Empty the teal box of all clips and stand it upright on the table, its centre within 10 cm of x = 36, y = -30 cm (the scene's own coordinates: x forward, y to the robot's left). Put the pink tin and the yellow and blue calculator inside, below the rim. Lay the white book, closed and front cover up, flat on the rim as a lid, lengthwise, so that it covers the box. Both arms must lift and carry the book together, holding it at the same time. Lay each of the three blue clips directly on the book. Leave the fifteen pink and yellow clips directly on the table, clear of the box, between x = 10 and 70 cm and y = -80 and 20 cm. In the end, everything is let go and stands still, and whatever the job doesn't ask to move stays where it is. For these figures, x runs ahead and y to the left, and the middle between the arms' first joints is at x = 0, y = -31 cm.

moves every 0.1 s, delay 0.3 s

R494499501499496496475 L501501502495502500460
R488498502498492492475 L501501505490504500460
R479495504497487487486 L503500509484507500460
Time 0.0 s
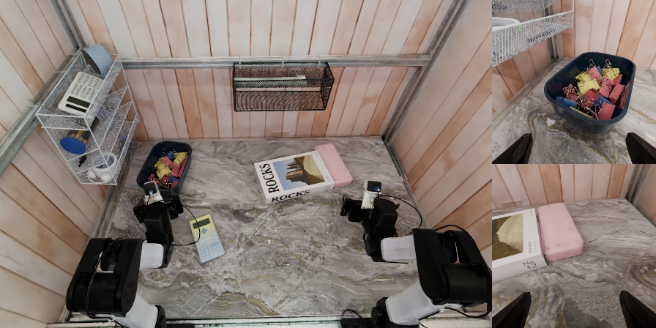C550 R595705381505539592600504493089 L423697377466526590594501535089

R473491507497484483500 L503495512481510500460
R470485510498481481500 L503499511477511500460
R470484511498480480500 L504508507472512500479
R470486509497480479500 L506513504470513500500
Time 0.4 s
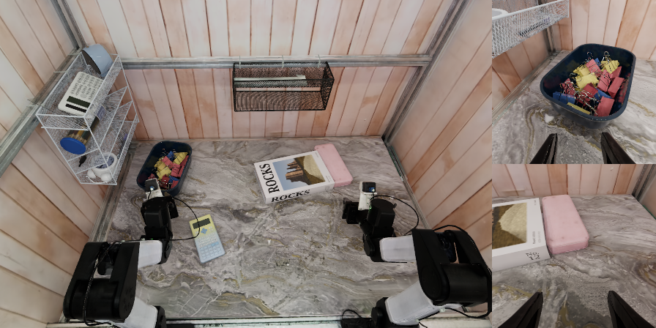C550 R592707380502543590600497499064 L424698379469535588595503532031

R469489507496479479500 L506514502469513500500
R469489506496479479500 L506517500469513500500
R470489506496479479500 L506520499468513500500
R470489506496479479500 L506519497468513500500
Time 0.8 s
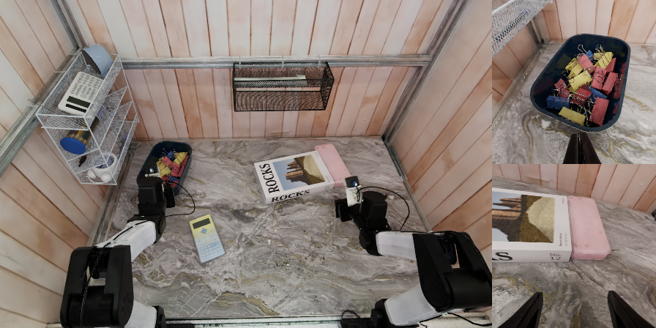C550 R583704383494547588596479518064 L424695385478553582597508521000

R470489506496479479500 L505516497468513500500
R470490505495479479500 L505513497469513500500
R470493504495479479500 L504513496469513500500
R471499504494480479500 L504513494469513499500
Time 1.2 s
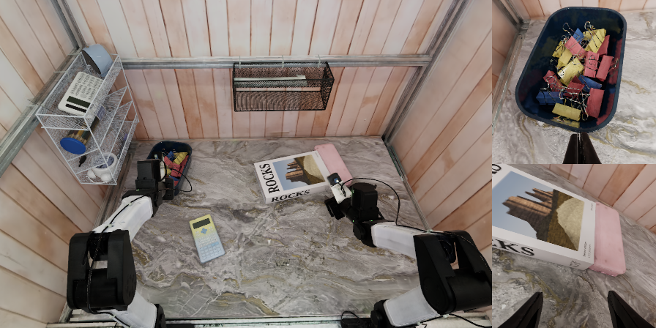C550 R575703384487552584586464536064 L426696388485570570599512509000

R472506503493480478500 L504513492468512499500
R473510503492481478500 L504511491468512499500
R474510503493481478500 L504510489468512499500
R475508503494481478500 L504510487468513499500
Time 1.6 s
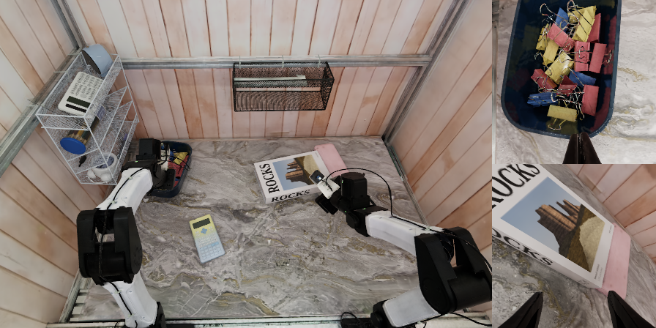C550 R564699387480559578566449555064 L427697393493587548599512493000

R476508503494481478500 L504510485467513498500
R476508503494481478500 L504510483469512498500
R476509504494481478500 L505509480470511498500
R476509503494481477500 L505507474476507498500
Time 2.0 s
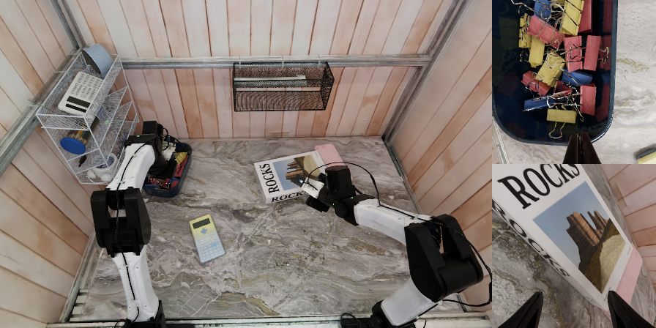C550 R556702388477567571546443568064 L427698397496596529598510482000

R477510502494482478500 L504505472482505498500
R485508500495486483500 L503504471486503498500
R489507499495488485500 L503502480490502499500
R491506499496489486500 L503501486493502499500
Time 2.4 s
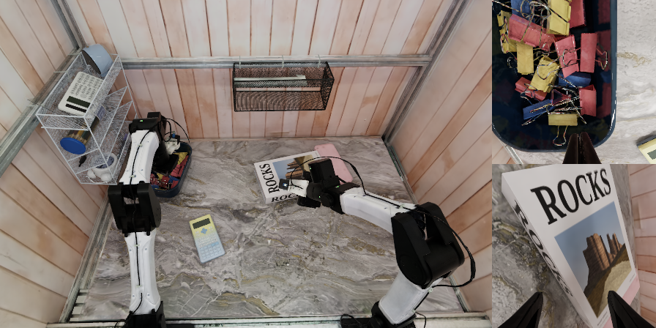C550 R547703390478574563520440577064 L427699401498599511596505471000

R489505501496490487500 L502501490495502499500
R488505501496491488500 L501502493496501499500
R493504500497494491500 L501502496
R495504499497494492500 L501502499
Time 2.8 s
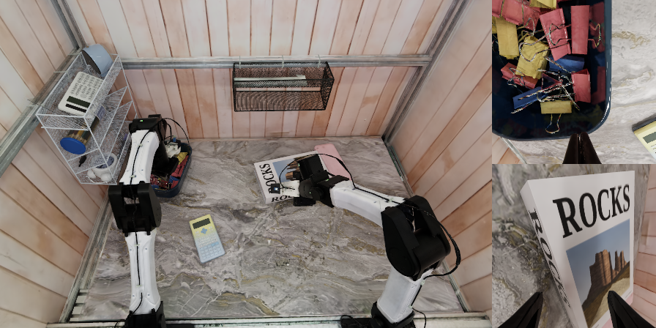C550 R542705390482580558500441581064 L428700396499600502595502470000

R495503499497494492500 L501502500
R492503501497493492500 L501502501
R490503501498493492500
R493504500498494493500
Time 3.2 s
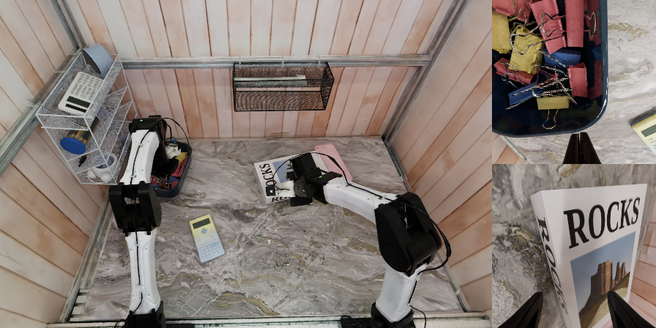C550 R539706391484583554489444582064 L428700394499600499595500468000

R496503499498496495500
R499502500498498497500
hold
hold
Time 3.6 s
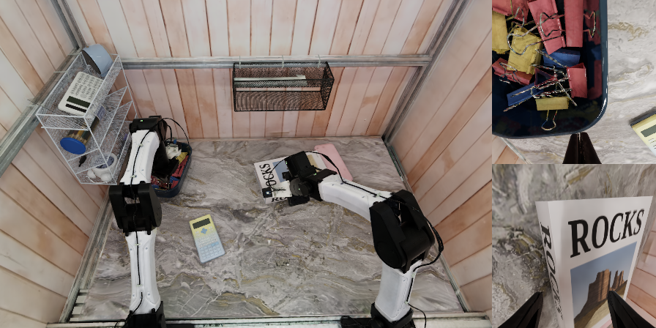C550 R537707391486584552481446582064 L428700394499600499595500468000

hold
hold
hold
hold
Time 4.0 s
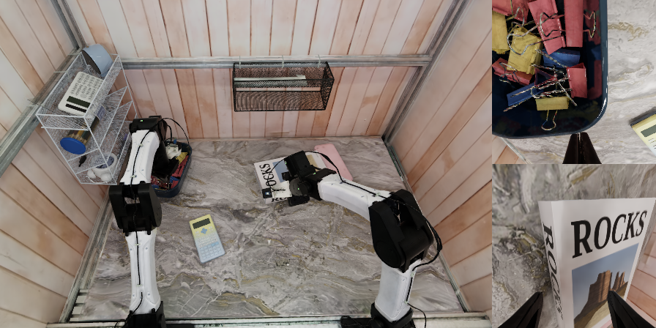C550 R537707391486585552480447582064 L428700394499600499595500468000

hold
hold
hold
R499507501 L500505501502500500500
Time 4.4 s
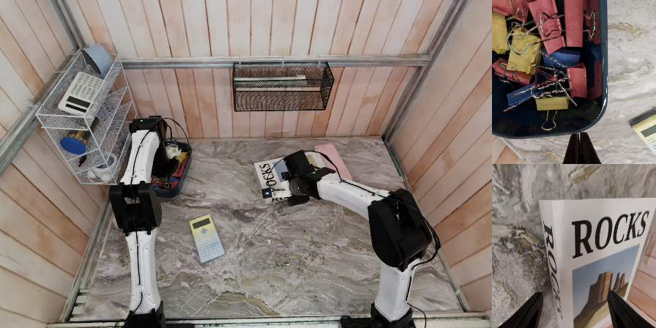C550 R537707391487585551479447582064 L428700394499600499595500468000

R500515502500500499500 L501510501503501500500
R501524504500501498500 L503516500504501500500
R502529505 L504510503509502501500
R503530503499501499500 L504499505512502501500
R504530500497501499500 L505496500511502501500
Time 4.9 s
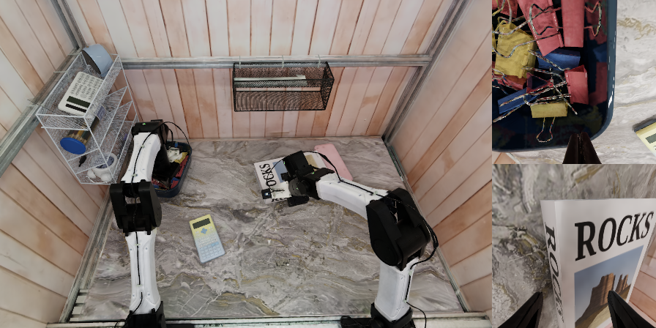C550 R537709391488586550478448583064 L428707393500600495595499468000

R499524498495499500500 L509495492507502500500
R496524494492498500500 L511495485504501500500
R490524495492497500500 L515493477500501500500
R484525495492497501500 L516493471497501500500
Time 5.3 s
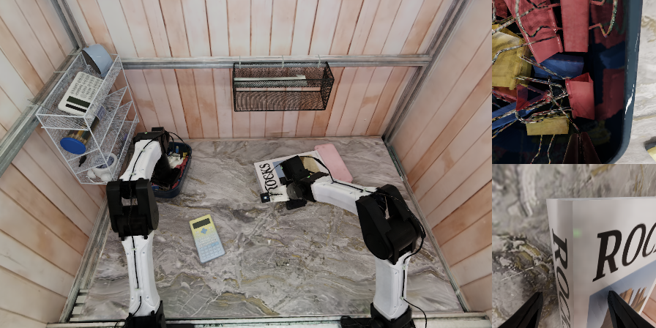C550 R536716392489586549478450583064 L428711393499600503595502468000

R480525497492497501500 L517493466495500500500
R477525500492497500500 L517493462494500501500
R476526502491498500500 L516492460494499501500
R477527503491499499500 L516492459494499501500
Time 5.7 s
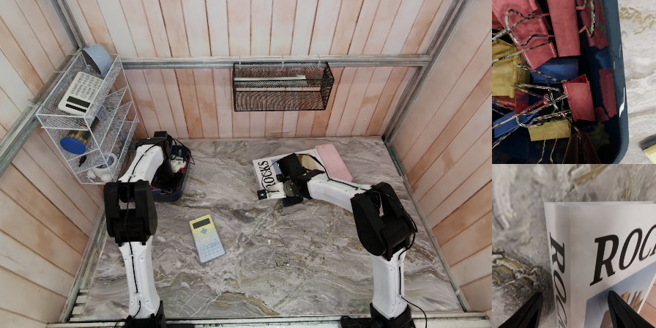C550 R534716396488586551478448583064 L431711390499600506594503467000

R479528503490499499500 L515492460494499501500
R480529503490500499500 L515492460494499501500
R486529499490500498500 L515493460494498501500
R490529495490500498500 L515493459493498501500
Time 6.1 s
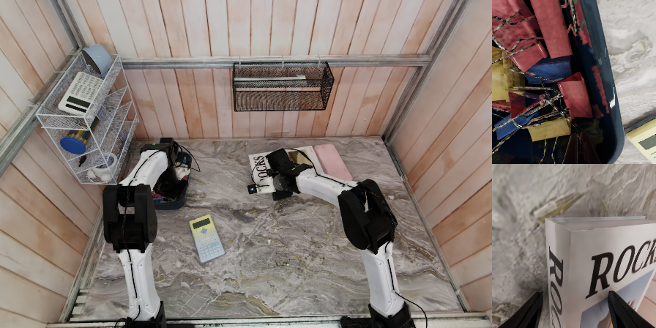C550 R525716402487584552476446581064 L436711382499600502594502466000

R498524491491501498500 L513493462493498501500
R502518489492501498500 L511492465494499501500
R506507489495502499500 L505489476494499501500
R507496491497503499500 L499485485495499501500
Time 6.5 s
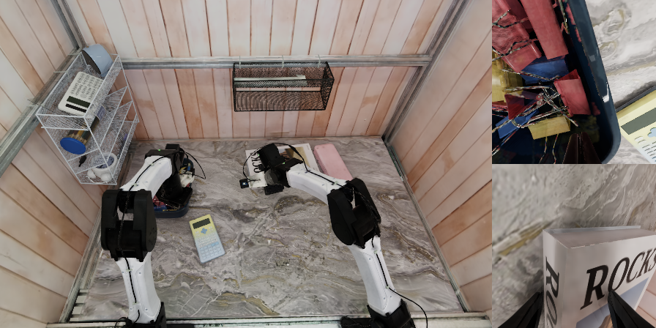C550 R518716409486584552477446581064 L441711372498600498594501466000

R508485488498503499500 L496477494496498501500
R509475484498503500500 L494469500497499501500
R510465479498502500500 L491468504498499501532
R508456478 L489471502497499501532
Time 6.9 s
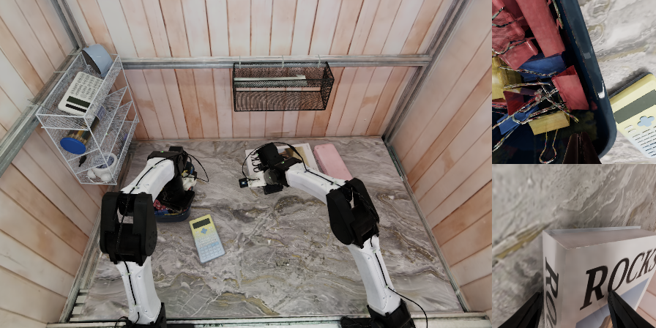C550 R518716409486584552477446581064 L442709369498600495594501466000

R501458477500506504525 L482481503497497501521
R495465474499510507525 L477487506499497501500
R488480469497515509514 L473492511501497501500
R484489467495518511500 L472493514502497501500
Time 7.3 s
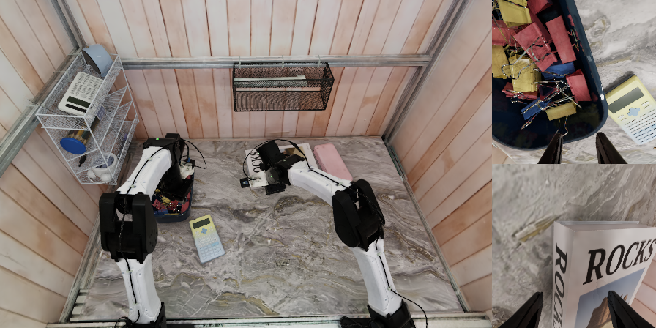C550 R519710404488586550477448582069 L441699374498600498594501467031

R483492467495521512500 L472493518504497501500
R483490468496523514500 L473494519505498501500
R484488470496525515500 L474495519505498501500
R483485471497525515500 L474496522505498501500
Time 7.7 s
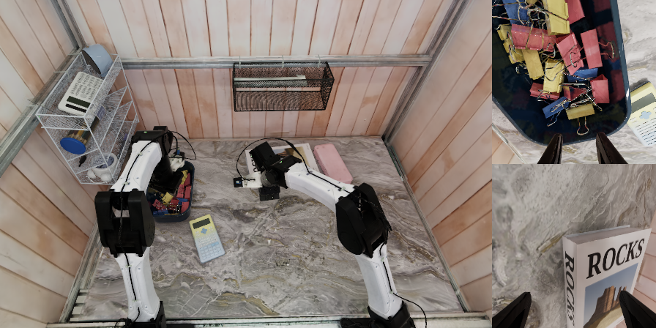C550 R513706396487586549489449586088 L433696379498600501596502472031

R483484472497525515500 L474497524506497500500
R483484472497525515500 L474498523506497500500
R482483472497526516500 L475501520504498500500
R482482473498526516500 L477503519503498500500
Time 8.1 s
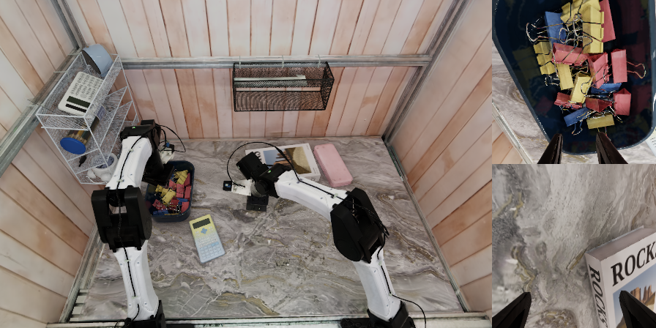C550 R505707386488587547511454588088 L425695387497600507597505476031

R481481474498526516500 L482509514500499499500
R481480475498526516500 L487514506496500499500
R480480477498526517500 L493510500496501499500
R480481477498526517500 L497505497497501499500
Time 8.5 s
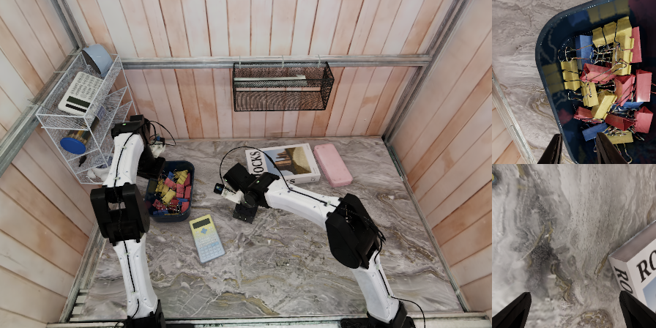C550 R499707378488588545530460586088 L418696394497599512598506480031

R480485477497526516500 L499499495
R480487477497526515500 L498496497
R479489477497526515500 L498496497
R481495477496526514500 L498496497
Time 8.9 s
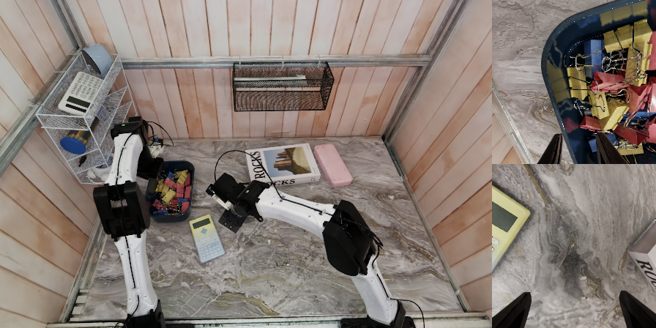C550 R491706369486588545552468579088 L415700397497600509598505481031

R482502476495525512500 L498497498
R482504476495525512500 L498497498
R482504477495525512500 L499497499
R482502478495524511500 L500497499
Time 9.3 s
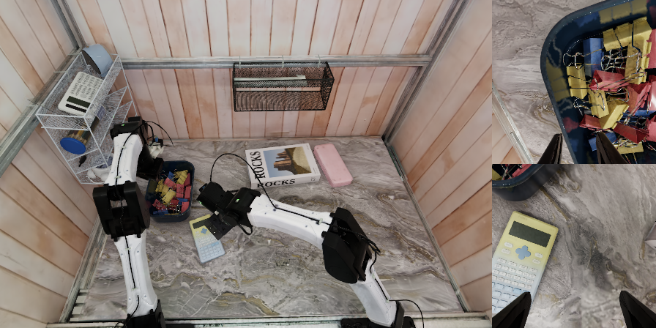C550 R481701359482587545573481565088 L415700396498600509598504480031

R489501487497520508500 L501497499
R492505491498516506500 L501497500
R495508495499513503500 L501497500
R494509496500510503500 L501497500
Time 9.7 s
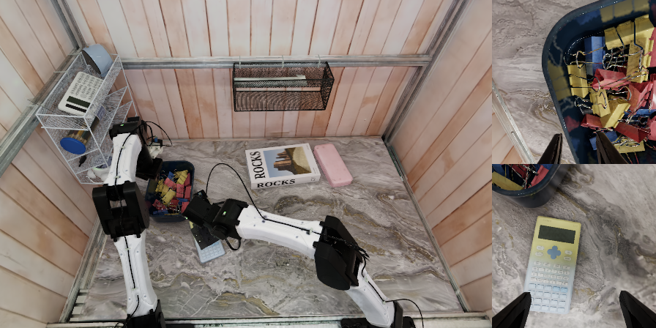C550 R473702350481588544586493551088 L414700396498600509598504480031

R493508497500508502500 L500497500
R495507497501506501500 L500497500
R495506500501505501500 L500497500
R497506501502504500500 L500497500
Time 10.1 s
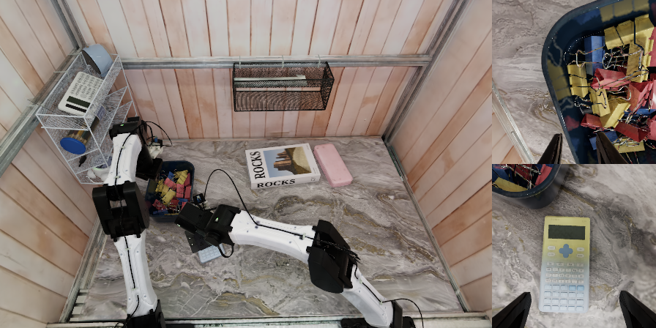C550 R470703347482588544590497543088 L414700396498600509598504480031

R497507501502504500500 L500497500
R496507501502503500500 L500498500
R496505501502503500500 L500497500
R498503503502503500500 L500498500
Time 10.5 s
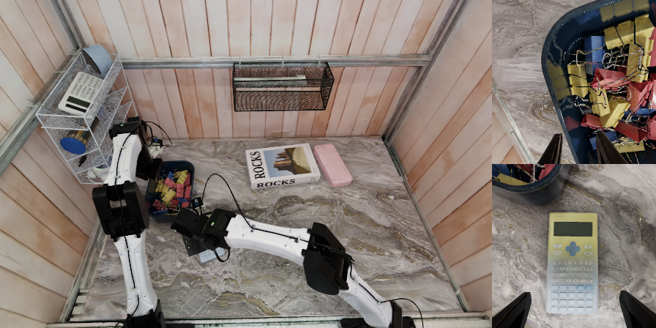C550 R468706345482588544591499541088 L414700396498600508598504480031

R500500504502503500500
R502500504502503500500
R503500504502503500500
R503501504
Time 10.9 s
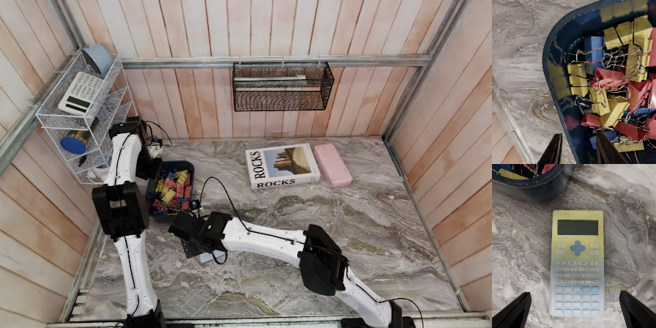C550 R466708344482588544591498541088 L414700396498600509598504480031

R502501503
R502501503 L500502499
R501502502
R501502501
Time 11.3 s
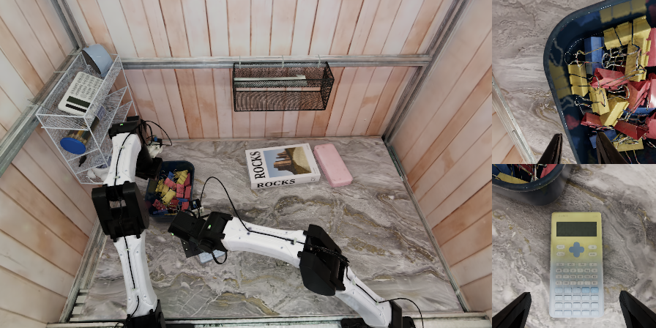C550 R466707345483588545592498539088 L414699396498600509598504480031

R501502501
R501502500
hold
hold
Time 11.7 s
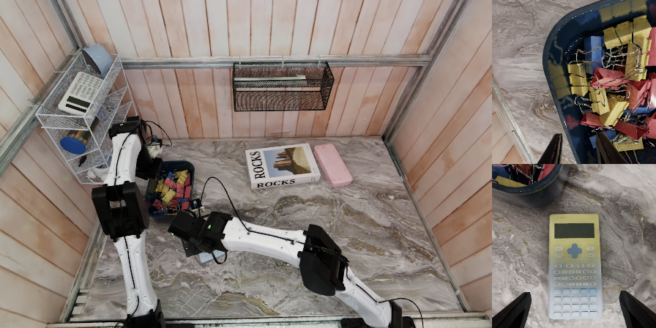C550 R467707345483587546592498538088 L414699396498600509598504480031

hold
hold
hold
hold
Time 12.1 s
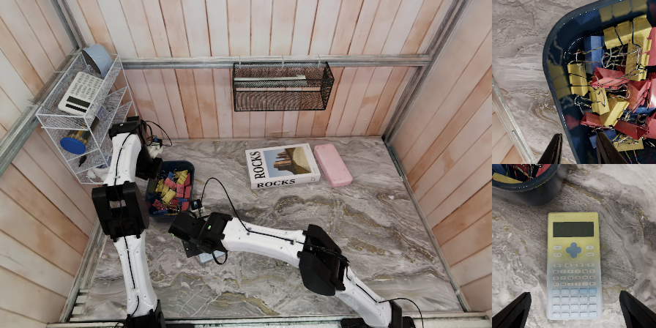C550 R467708345484587546592497538088 L414699396498600509598504480031

R499505507 L497505495497496501500
R498511513502500501500 L493510490494491503500
R497519520503500501500 L488516484491486504500
R498526526505500500500 L483520480489481506500
R498528524505500500500 L483523484491482505500
R498527518504499500500 L484524490494485505500
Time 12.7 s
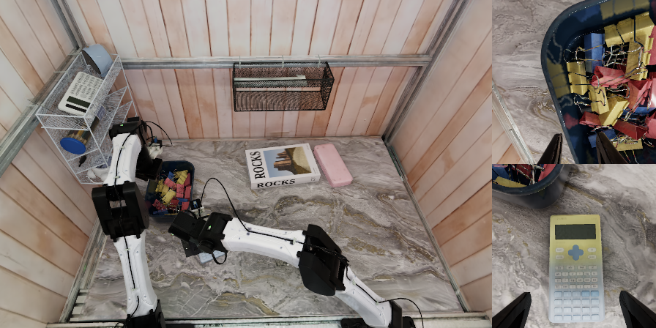C550 R466708346482587547593499538088 L414700394498600507598503483031

R496522510503499501500 L489524496497490504500
R495518506503499501500 L492522501500494504500
R496518504 L493521505502496504500
R499520503 L493520506503497504500
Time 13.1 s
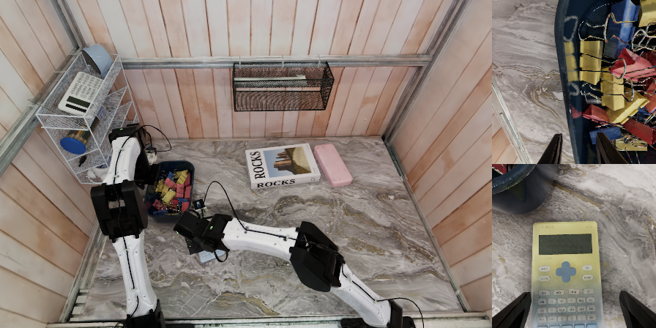C550 R467717352483585549593497537088 L411705389495600498600505497031

R501519502500499498480 L494516507503497503500
R502517501500499498480 L494512507503498503500
R501511501500499498489 L494505507503498503468
R501510501500499498490 L495504505502498503469
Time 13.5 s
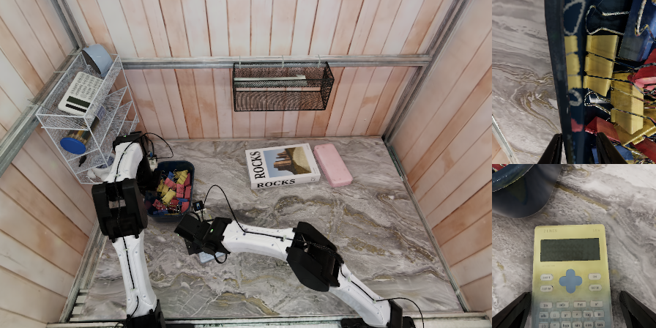C550 R465720353481584551593499537084 L411713388494600496600506499031

R502507501500499498490 L495502503501498503487
R502505501500499498490 L491507500499500506493
R501490502500499500490 L493502502499502507493
R500475503501499501490 L494495503500504507493
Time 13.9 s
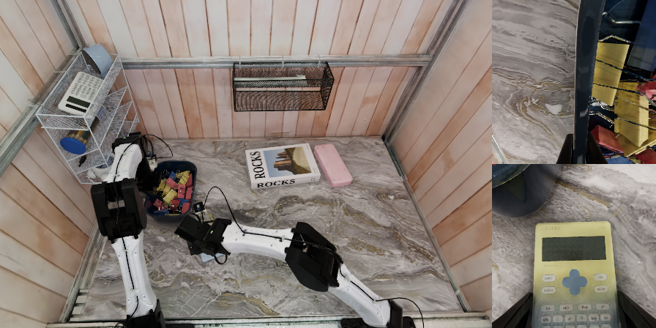C550 R465721353481584551593499537079 L412713389497600499600503502008

R500475502 L494495503500504507493
R503467501 L494488503500508508493
R505460499 L496482502499513509494
R512453499501498501490 L497478501499519511495
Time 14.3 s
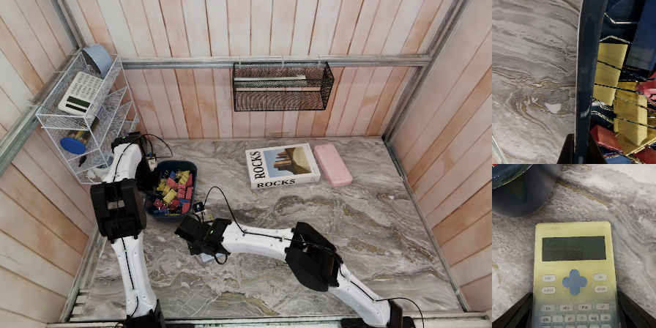C550 R465721353481584551593498537079 L412713389498600500600502502007

R518448499 L498474502500523512500
R522446501502498503490 L499476500500525513500
R526449502502499503490 L500477499501527513496
R528456504501498503490 L503479498502529513496
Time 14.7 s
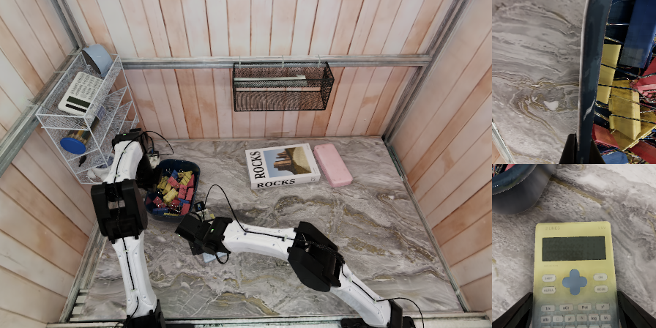C550 R467719352483585550593496537079 L413709390498600501600502496005

R530462504501497503490 L507481496502530511496
R531469505501494503490 L510481496503530510496
R529472506501491504490 L512482498504530509496
R526473507501489506490 L514482499505530509496
